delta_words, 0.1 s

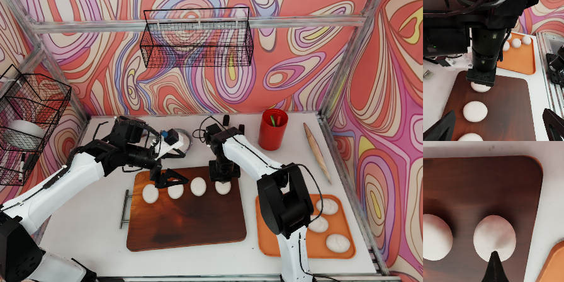R 14 773 446, -4 100 4, 100 4 5, 0. L -110 614 401, 85 52 6, 16 -14 -98, 98. Camera 854, -3 78 63, 100 4 0

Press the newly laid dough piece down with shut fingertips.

R left 1 down 15 away 5 tipaway 1 cw 1 L left 2 up 7 away 2 tipaway 2 tipright 1 open 1
